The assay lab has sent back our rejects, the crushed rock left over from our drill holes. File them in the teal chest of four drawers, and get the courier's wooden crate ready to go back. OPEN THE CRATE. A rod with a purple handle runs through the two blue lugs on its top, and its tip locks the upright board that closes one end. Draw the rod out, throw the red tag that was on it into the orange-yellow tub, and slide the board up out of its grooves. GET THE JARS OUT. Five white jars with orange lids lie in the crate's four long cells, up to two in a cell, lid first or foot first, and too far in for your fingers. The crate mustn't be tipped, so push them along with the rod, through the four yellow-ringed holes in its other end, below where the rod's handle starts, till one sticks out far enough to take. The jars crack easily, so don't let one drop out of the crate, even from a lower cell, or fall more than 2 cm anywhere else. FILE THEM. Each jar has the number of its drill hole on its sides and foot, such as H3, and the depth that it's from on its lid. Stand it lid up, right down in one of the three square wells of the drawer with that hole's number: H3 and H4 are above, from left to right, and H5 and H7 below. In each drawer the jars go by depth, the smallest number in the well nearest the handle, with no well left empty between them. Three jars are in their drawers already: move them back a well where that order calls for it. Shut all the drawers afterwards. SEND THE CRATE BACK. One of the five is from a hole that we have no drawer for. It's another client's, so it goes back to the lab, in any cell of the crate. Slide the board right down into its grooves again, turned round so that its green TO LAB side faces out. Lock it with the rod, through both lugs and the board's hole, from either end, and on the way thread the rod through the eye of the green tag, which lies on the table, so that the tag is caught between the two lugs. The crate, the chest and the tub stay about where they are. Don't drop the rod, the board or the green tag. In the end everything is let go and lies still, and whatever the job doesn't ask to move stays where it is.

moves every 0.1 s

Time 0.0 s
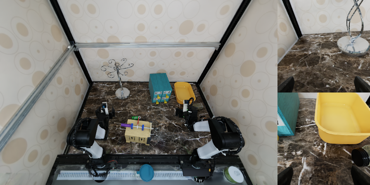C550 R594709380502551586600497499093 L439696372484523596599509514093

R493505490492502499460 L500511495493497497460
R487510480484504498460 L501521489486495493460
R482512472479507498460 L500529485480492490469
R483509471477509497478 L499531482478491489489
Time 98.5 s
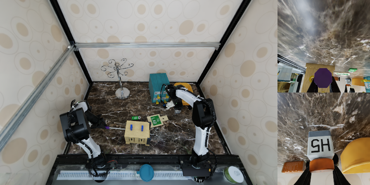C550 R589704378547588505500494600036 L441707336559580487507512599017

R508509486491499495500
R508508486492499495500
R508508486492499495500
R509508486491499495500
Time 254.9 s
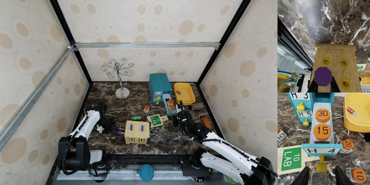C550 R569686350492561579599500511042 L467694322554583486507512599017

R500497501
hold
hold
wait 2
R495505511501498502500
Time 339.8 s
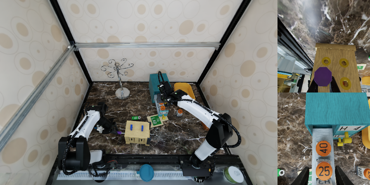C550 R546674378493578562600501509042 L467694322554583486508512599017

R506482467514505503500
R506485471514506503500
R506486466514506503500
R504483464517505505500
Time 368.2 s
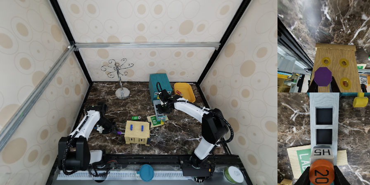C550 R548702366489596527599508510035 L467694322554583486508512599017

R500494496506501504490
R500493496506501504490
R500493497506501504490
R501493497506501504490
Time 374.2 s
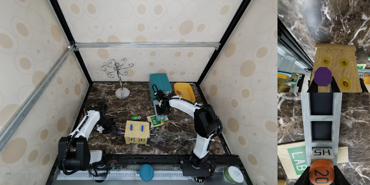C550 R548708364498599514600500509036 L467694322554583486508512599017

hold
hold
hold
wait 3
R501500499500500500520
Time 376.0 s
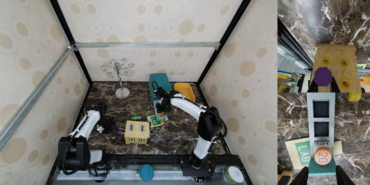C550 R547695363500597522600498508044 L467694322554583486508512599017

R489478495527504505500
R491488492529504505500
R493490490531504507500
R493487492534504510500
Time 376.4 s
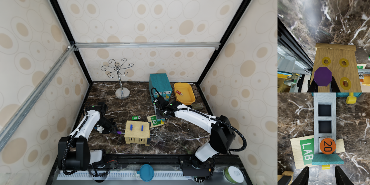C550 R546695355499590543600497509042 L467694322554583486508512599017

R494486496535504512500
R495487498535504514500
R499494501528503511500
R502499503521503507500
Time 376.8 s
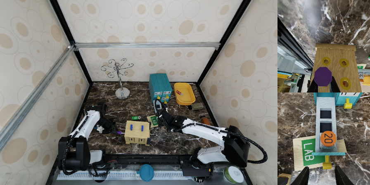C550 R547698350493576564600500510042 L467694322554583486508512599017

R503500505515502505500
R501497506512502505500
R501497503510501504500
R500496502509500503500
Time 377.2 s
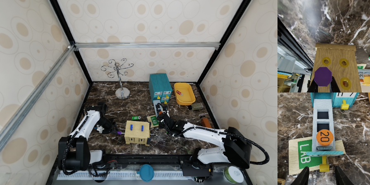C550 R548701349494572569600500509042 L467694322554583486508512599017

R501498500507499502500
R502499500506499502500
R502498500506499502500
R502498500506499502500
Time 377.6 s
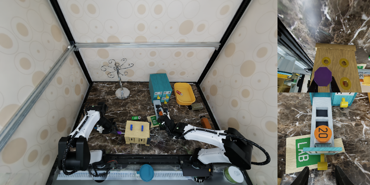C550 R550703348494571571600500509042 L467694322554583486508512599017

R502499500506499501500
R501499500506499501500
R500496501506499501500
R499494503505499502500
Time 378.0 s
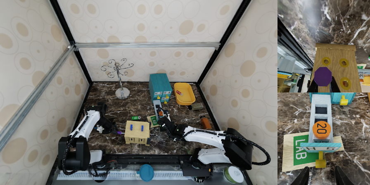C550 R551705347494570571599498510042 L467694322554583486508512599017

R499492504505500502500
R499492504505500503500
R499493503505500502500
R499493503504500502500
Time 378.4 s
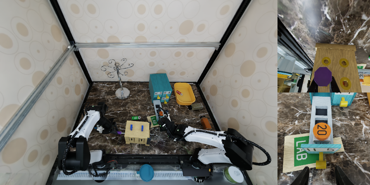C550 R550705347493568573599499510042 L467694322554583486508512599017

R499494503503500502500
R499496502
hold
hold
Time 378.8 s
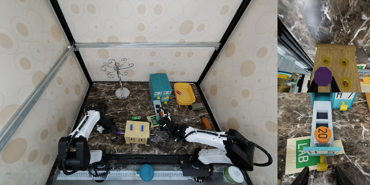C550 R550703348492567574599500511042 L467694322554583486508512599017

hold
hold
R495507511501500503500
R490514521502499506500
R487515529503498506500
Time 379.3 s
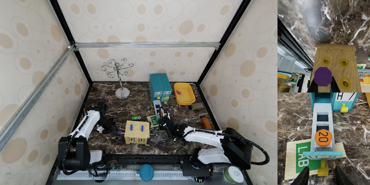C550 R549705351492565576600502510042 L467694322554583486508512599017

R486512532503497505500
R482498538507496506500
R480489543510496507500
R480484541511496507500
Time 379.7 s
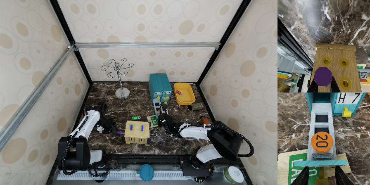C550 R549709361491562578600502510042 L467694322554583486508512599017

R481482546513496507500
R482482550515496507500
R484484543513497506500
R485485544513497505500
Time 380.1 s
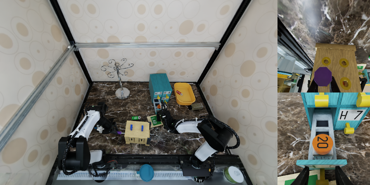C550 R547708372490554584599503511042 L467694322554583486508512599017

R485485547514497505500
R486487540512497505500
R487489543512497504500
R488491544512497503500
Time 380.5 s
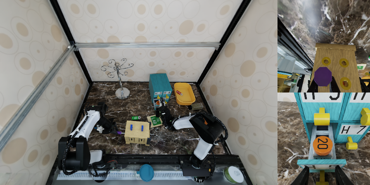C550 R546708383490546588599502511042 L467694322554583486508512599017

R489492539510497504500
R490496536508497503500
R491499531506496502500
R491501533505497502500
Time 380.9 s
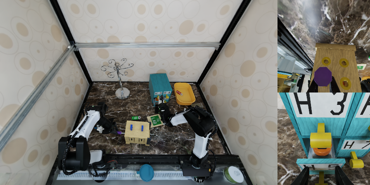C550 R545708393490540591599501511042 L467694322554583486508512599017

R492501525504497502500
R493504519501497501500
R493507516499497500500
R494509517498497500500
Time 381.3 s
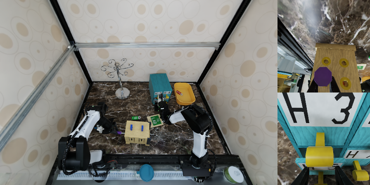C550 R545708398490539592599501511042 L467694322554583486508512599017

R494511515497497500500
R494510513497498500500
R494509512498498500500
R494507512499499500500
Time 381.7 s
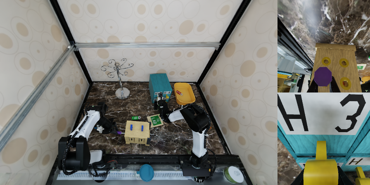C550 R544709401490539592599500511042 L467694322554583486508512599017

R495505513
R496505511
R497505509
R497506507
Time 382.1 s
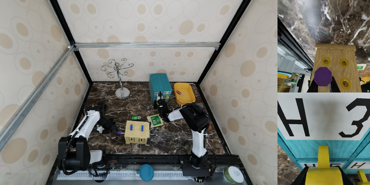C550 R544708402490539592599500511042 L467694322554583486508512599017

R497506507
R497506507
R498505505
R498504505
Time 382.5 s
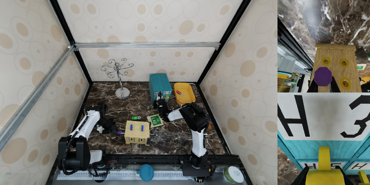C550 R544709402490539592599500511042 L467694322554583486508512599017

R498504505
R498504505
R498504505
R498503505
R498503505
R498503505
R500502490499500500500
R501501475498501499500
R503500467498502499500
R498499459495495496520
R490496458493489496520
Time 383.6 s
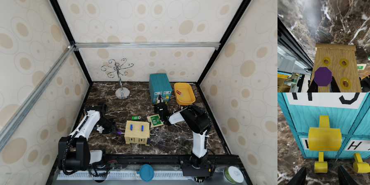C550 R545712393491544589599496512056 L467694322554583486508512599017

R491496468494489497511
R487503470491485494500
R482509470488482491500
R476508468485478489500
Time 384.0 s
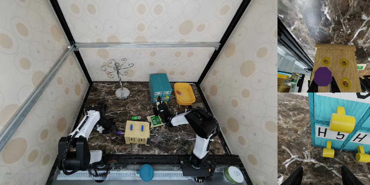C550 R542712386484552584597491524062 L467694322554583486508512599017

R471504469484476488500
R469501473484475488500
R466499477485475488500
R467501477484474488500
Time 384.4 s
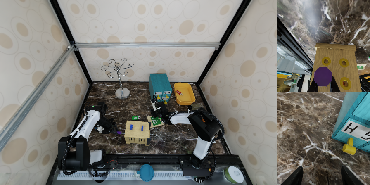C550 R534712381474565571588485545062 L467694322554583486508512599017

R468505475483474487500
R469505475483474487500
R469507474483474486500
R471512472482473486500
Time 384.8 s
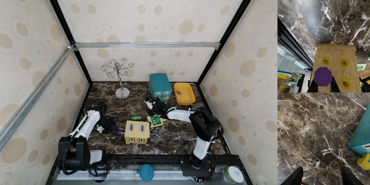C550 R524709379467575558574482565062 L467694322554583486508512599017

R473515469482474486500
R476514467482474486500
R477511467482474487500
R477509467483473487500
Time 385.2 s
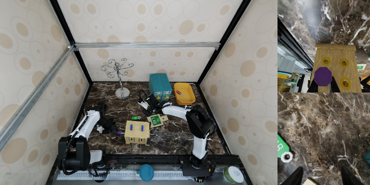C550 R516709375465585540555483582062 L467694322554583486508512599017

R479509466483474487500
R481510463483473487500
R482511461482473487500
R483512462482473487500
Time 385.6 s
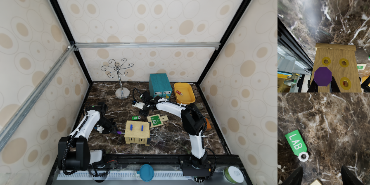C550 R509709371466591526535487593062 L467694322554583486508512599017

R483512463482474487500
R484515462483474487500
R487517461483474487500
R494516464485480490500
